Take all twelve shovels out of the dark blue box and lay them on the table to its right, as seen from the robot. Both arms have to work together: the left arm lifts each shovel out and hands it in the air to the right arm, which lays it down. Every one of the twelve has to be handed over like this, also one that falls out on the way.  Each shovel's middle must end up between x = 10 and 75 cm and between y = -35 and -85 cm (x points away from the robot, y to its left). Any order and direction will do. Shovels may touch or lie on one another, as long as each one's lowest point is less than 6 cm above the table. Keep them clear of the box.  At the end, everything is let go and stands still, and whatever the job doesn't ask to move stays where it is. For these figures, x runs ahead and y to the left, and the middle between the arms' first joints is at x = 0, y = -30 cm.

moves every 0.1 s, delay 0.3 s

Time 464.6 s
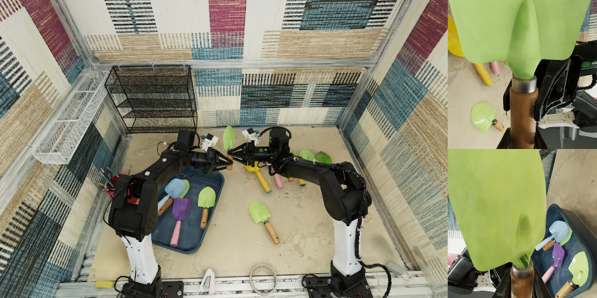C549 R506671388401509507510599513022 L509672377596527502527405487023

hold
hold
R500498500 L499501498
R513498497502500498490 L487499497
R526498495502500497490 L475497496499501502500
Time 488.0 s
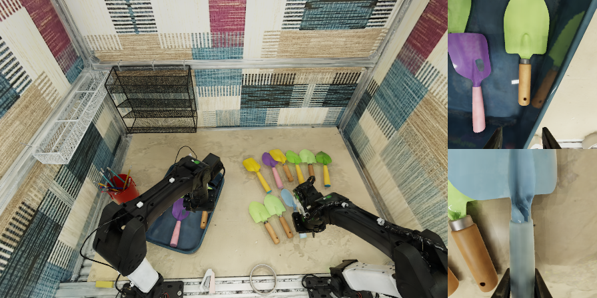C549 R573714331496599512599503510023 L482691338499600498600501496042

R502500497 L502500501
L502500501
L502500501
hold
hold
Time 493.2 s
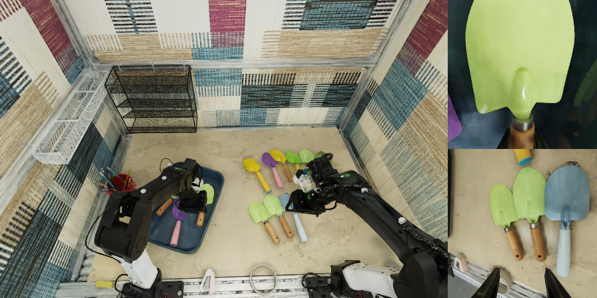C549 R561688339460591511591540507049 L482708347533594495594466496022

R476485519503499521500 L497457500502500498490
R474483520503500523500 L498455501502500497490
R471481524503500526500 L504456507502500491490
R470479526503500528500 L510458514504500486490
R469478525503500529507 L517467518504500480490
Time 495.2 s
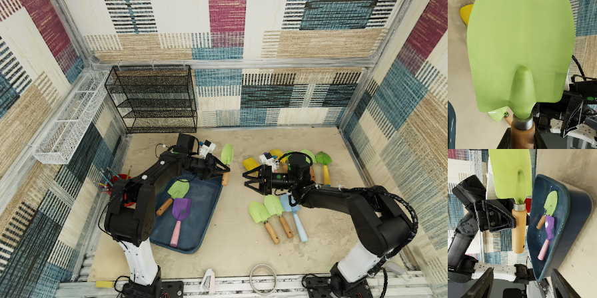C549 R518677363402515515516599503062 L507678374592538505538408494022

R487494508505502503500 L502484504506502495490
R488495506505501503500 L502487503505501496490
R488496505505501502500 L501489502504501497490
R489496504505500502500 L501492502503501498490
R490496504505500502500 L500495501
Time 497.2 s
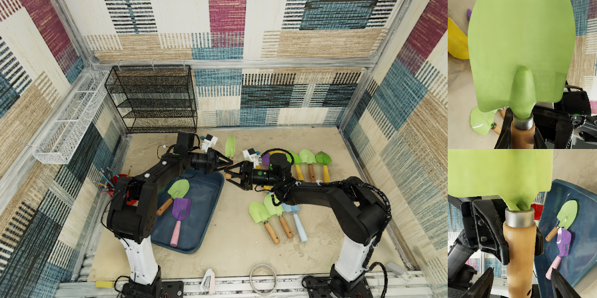C549 R503674367402510517511599508062 L509672377596526505527404487022

hold
hold
R500501499499500500460
R500501499499500500460
R500501499499500500460
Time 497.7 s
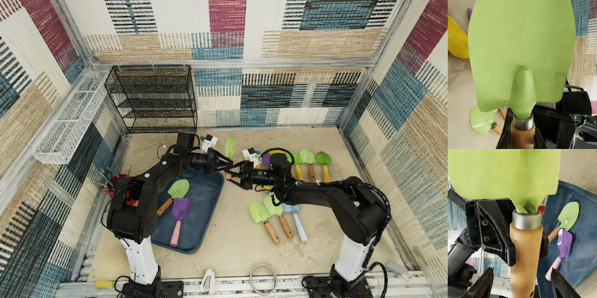C549 R503674367402509517511599510062 L509672377596526505527404488022

R500501499499500500476
R500501499499500500478
R500501499499500500478
R500501499499500500478
R501501499 L500500500500499500522
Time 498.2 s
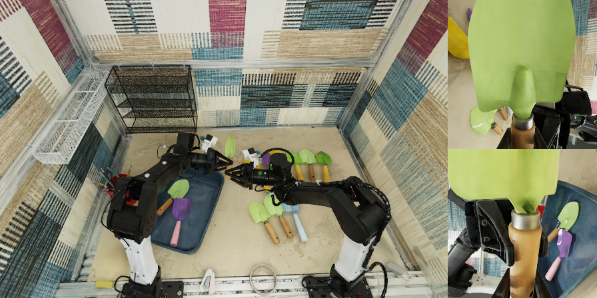C549 R503674367402509517511599510023 L509672377596526505527404488022

L500500500500499500522
L499500500500499500520
hold
L499503500
L500504499
L500504499
R514499497501500498490 L488502497499500502500
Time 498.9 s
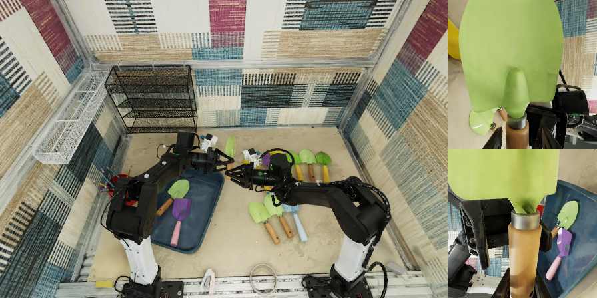C549 R503674367402509517511599509022 L509671377596526506526404487043

R528499494501500497490 L476499496
R539501489501500491490 L470499490499500505500
R543498489502500487490 L467498487499500507500
R541501485502500481490 L473499480499502511500
R540511479500499476490 L477502476498502515500
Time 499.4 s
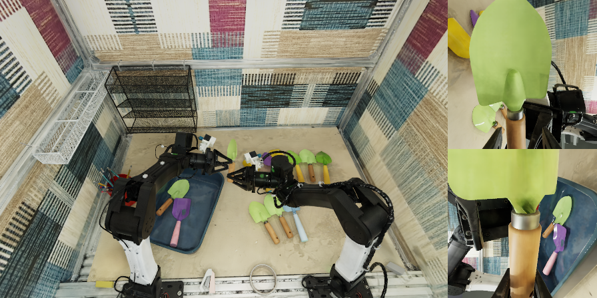C549 R507677365402513517514599506022 L506672377596528507528405488043

R541522476497499472490 L477508472497501518500
R542527478495500470490 L476513470496500520500
R543525480496501469490 L475515470495500521500
R544520480497501469490 L474517470495500522500
R546518478498501469490 L474519469494500522500
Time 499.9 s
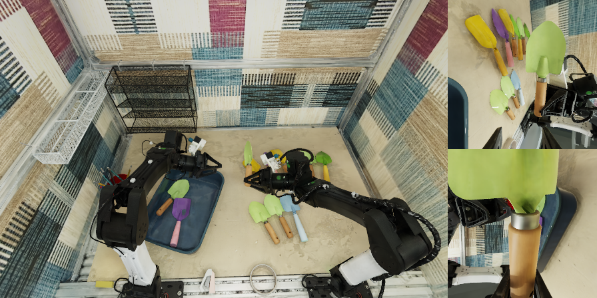C549 R522677359408534519536593507022 L497672371591541507542410488043

R547517478498501469490 L473519469493499522500
R548517478497501469490 L472520467493499522500
R549516479497501470490 L472521467492499523500
R549514479497501470490 L472522467492499523500
R550513479497501470490 L472521467491499523500
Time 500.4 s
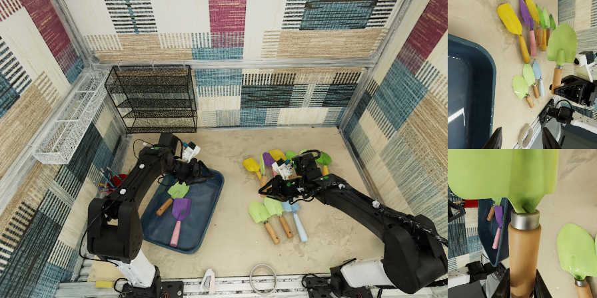C549 R537685352427565519567574503022 L489675362578562508563423488043

R549511479497501470490 L472522465491499523500
R550511479498502470490 L472521465491499523500
R550510479498502469490 L473520464491500523500
R550510478497502469490 L474519464491500523500
R551513476496502469490 L473519465491500523500
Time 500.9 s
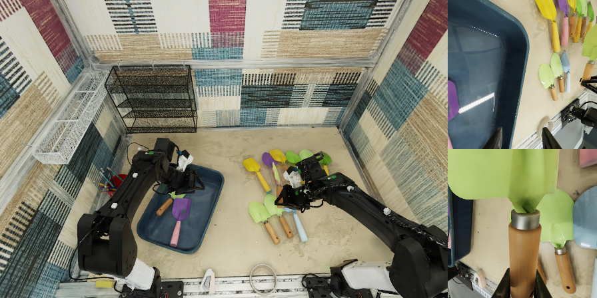C549 R553692345454587517588547499022 L479679353559580509581441493043

R551514474495502469490 L472519464491499523500
R552515473495502468490 L471518464491498523500
R553515472495502468490 L471518464491498523500
R552514473495502468490 L471517465491497524500
R551513474496503469490 L470516466491497524500
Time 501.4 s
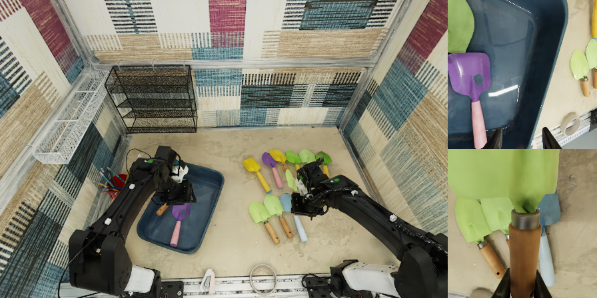C549 R568697339486598517599515496022 L471684343537593507593463494043

R539507481497503476490 L476513473491498518500
R532510485498503481490 L476512473492497518500
R526512488498503485490 L477511474492497517500
R523514488498503487490 L479511473492498517500
R517514492498502490490 L483507479493498513500
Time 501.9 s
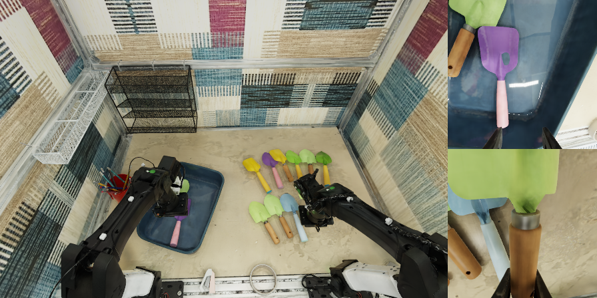C549 R582704333516598514599484496022 L464688334516599505599484497043

R512512495499502492490 L487506484493499509500
R510512496499502494490 L490505487493499506500
R509510495499502495490 L491504488493499505500
R509509495498502495490 L492504488493499505500
R509508495498502495490 L493504488493500505500
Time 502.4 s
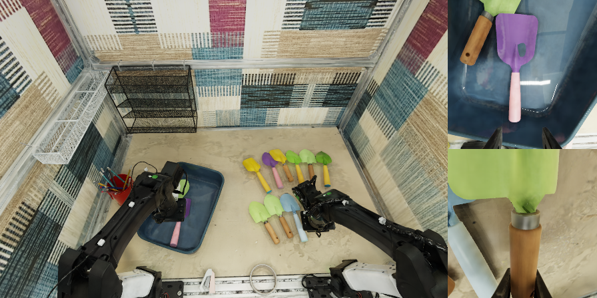C549 R586709331525596513597476495022 L460690330504600504600496498043

R509509495497502495490 L494504489494500504500
R509508494498502495490 L496504492495500503500
R509505494498502495490 L498504495496500502500
R509502494498502495490 L499503498
R509500494497502495490
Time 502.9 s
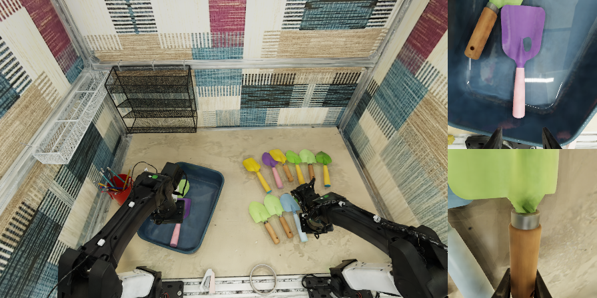C549 R586713331525596514597476495022 L458690328501600501600499499043

R510500493497502495490
R510500493497502494490
R510499493497502495490
R509499492497501495490
R507499493497501496490
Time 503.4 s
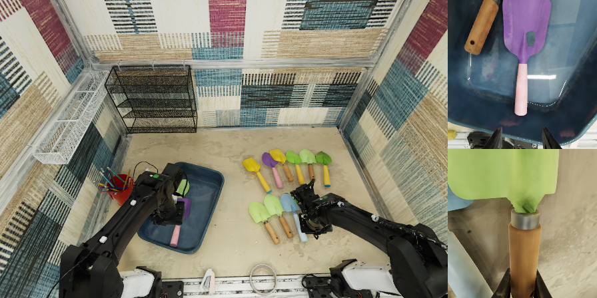C549 R586714331525596515597476494022 L458691327499600498600501499043

R505499495498501497490
R503500497
hold
hold
hold
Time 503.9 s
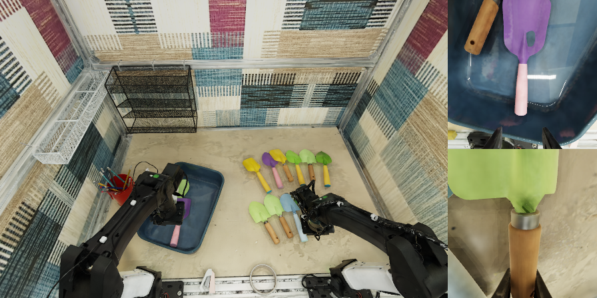C549 R588714329529595512596471493022 L458691327499600498600501499043

hold
R499500501500500501520 L500512509501501499490
R499500501500500501520 L499524518501502499490
R499500501500500501518 L499526520501502499494
R498499501 L499530520
R498498501 L500533519504501498500
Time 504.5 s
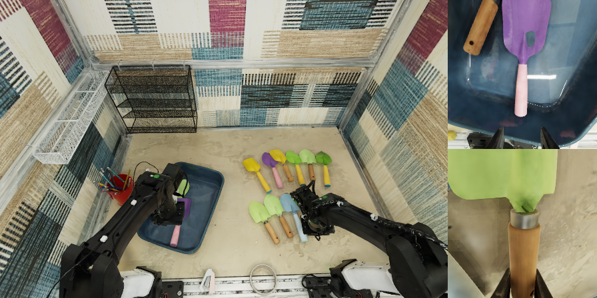C549 R589714329530595511595471493032 L458693327499600497600501498037

R498498500 L501526514504501498500
R496492500 L501527512504500498500
R495487499 L502524512505500498500
R493483499 L501526510504500498500
R494486500 L501518509504500499500
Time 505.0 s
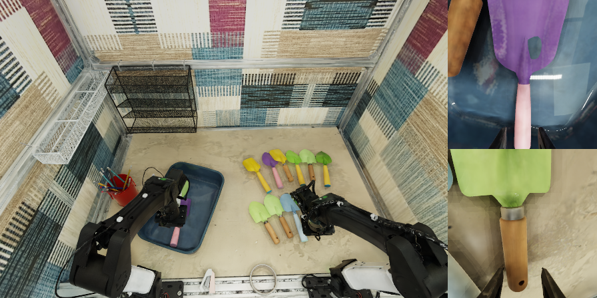C549 R589714329530595511595471493041 L457706330498600494600501496034

R494485498 L501511510504500498500
R495484497 L501506510504499498500
R493481497 L500506508503499499500
R494482498 L500506505
R495484497 L500505504
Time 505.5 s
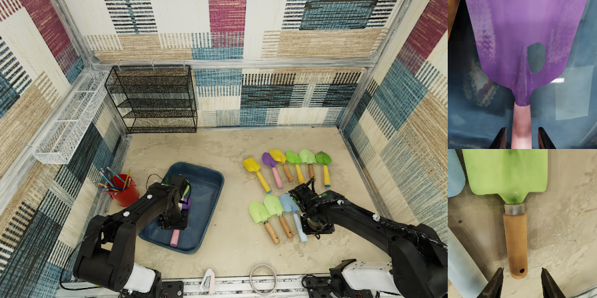C549 R587710329530595511595470494041 L457713331499600496600501496034

R496486497 L500505504
R495486497 L499505504
R495486497 L499505503
R495488498 L499504503
R497491498 L499502503
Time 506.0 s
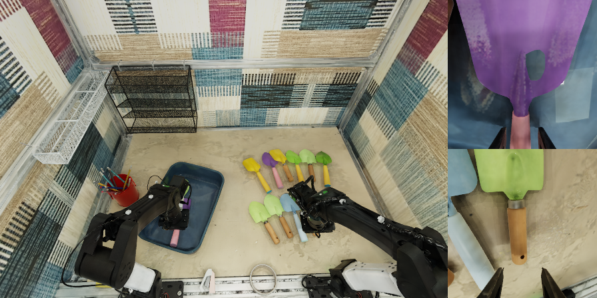C549 R586706329530595511595470493041 L458716332499600497600501496034

R497493499 L499501504
R497494499 L499500503
R497494500 L499500503
R497494500 L499500503
R497495500 L499500502
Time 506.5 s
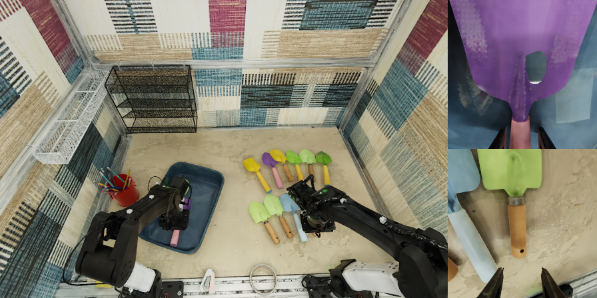C549 R586704328531595510595470493041 L458717332499600497600501496034

R498497500 L500500502
R498500499
hold
hold
hold
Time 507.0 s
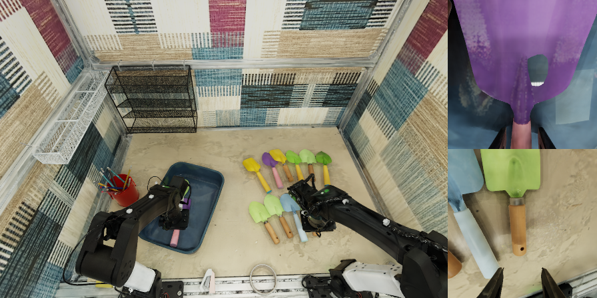C549 R585702328530595512595471493041 L457717333499600498600500497034

hold
hold
R496488503500499503500 L500500500500500499466
R492476505500499506500 L500500500500500499466
R485472510501499512500 L500500500500500499481
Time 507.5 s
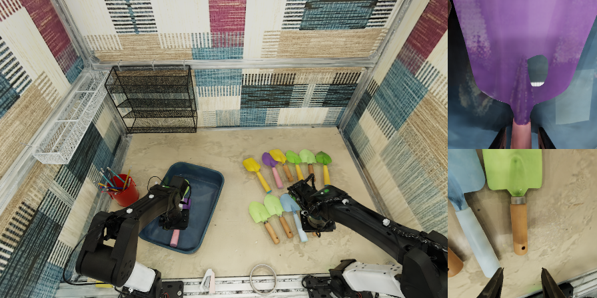C549 R585702328529595511596472493041 L457717333499600498600500497034

R482476511501499516500 L501500500500501500481
R480485510500498519505 L502496503500501500481
R476489511500497521505 L502493506
R472490514501496523500 L503483509
R469488518503496525500 L504474512
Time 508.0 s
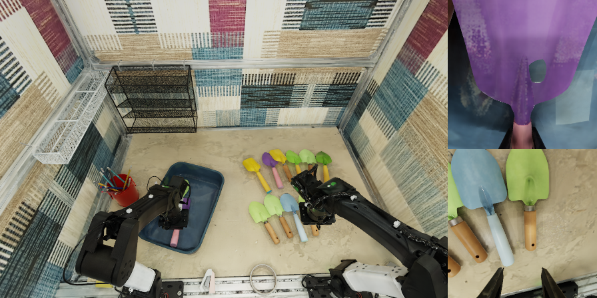C549 R579694332517597514598484492042 L457717333499600498600501497019

R468487520504496526500 L503462510
R467486521505496526500 L502456504
R474489517504497519500 L500466497
R473488518505497520506 L500462494
R472487520505497521506 L500457493
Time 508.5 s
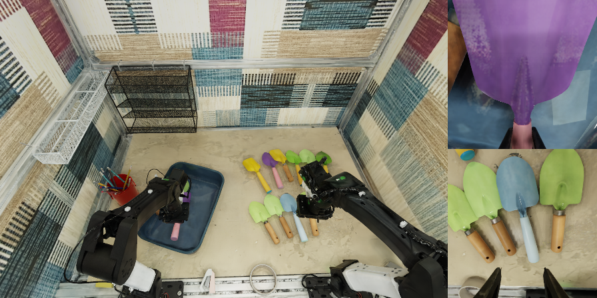C549 R571690335491599513599510493046 L458710337500600499600500497019

R478490519505498517500 L500463496
R476489521505497519500 L505463500501501496490
R473488522505497521500 L509466500500501493490
R470486525505497524500 L518468508501501486490
R467484526506497526500 L526471516502501481490
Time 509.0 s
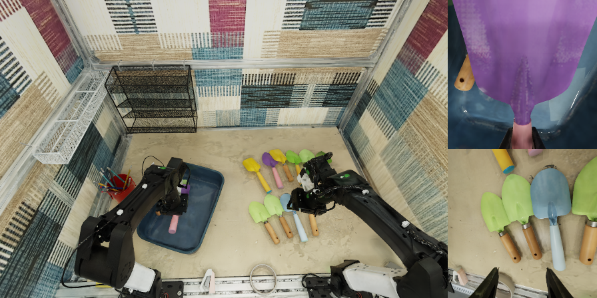C549 R563687339470594516595531494051 L458698339500600499600500497019

R466482527507497527506 L532479520502502477490
R466481527507498528506 L537484522501503474490
R466482526506498528505 L540484524502503472490
R467485524505498528500 L542481528504503470490
R468487523504498528500 L543478531506502469490
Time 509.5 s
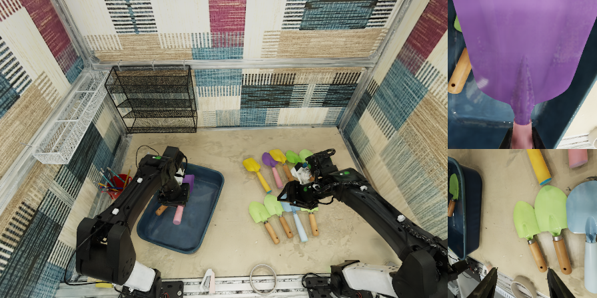C549 R554683345447583518584555497055 L465689343517598500598483497019

R468486523505498528500 L544477533507502469490
R469483524506498528500 L544477533507502469490
R469481524506498528500 L544475534507502468490
R469480524507498528506 L544474534507502467490
R469480523507498528506 L544472535508501467490
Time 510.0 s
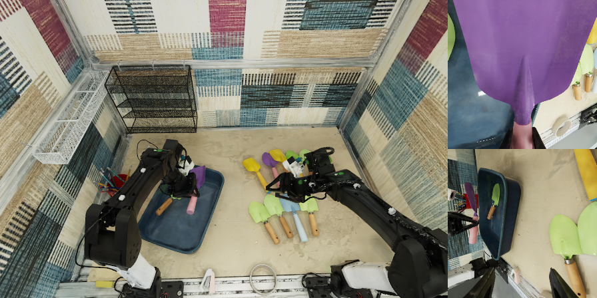C549 R543678352424562520564577499059 L478686352547588499588453497019

R467482520508497528500 L544471535508501467490
R465482517508496529500 L544469535508502467490
R465483514509497529500 L545468535508502466490
R466482513510497529500 L545468534508503466490
R464480512511498522500 L545466533509503466490
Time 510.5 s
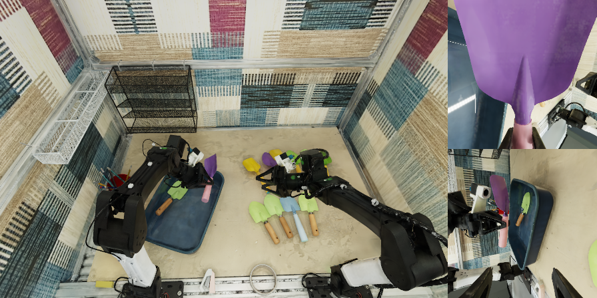C549 R532676359410537521538592499064 L492682363574568503568427495019

R463478512511499516500 L545468530508504466490
R475477508511500511500 L533474520506504474490
R477480512511502508500 L521477512506504482490
R478485514510503505500 L512477505506504489490
R476490514508502504500 L508480501506504492490
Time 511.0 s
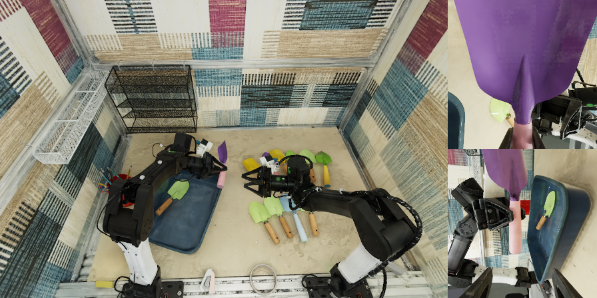C549 R518677361403516518516599499064 L505678375592539507539408493019

R482493511507502503500 L507485498505504494490
R487494511506502503500 L506487498505504495490
R488495510506502503500 L505490498504503496490
R487495509506502503500 L504493498503502498490
R488495508506502502500 L502496498
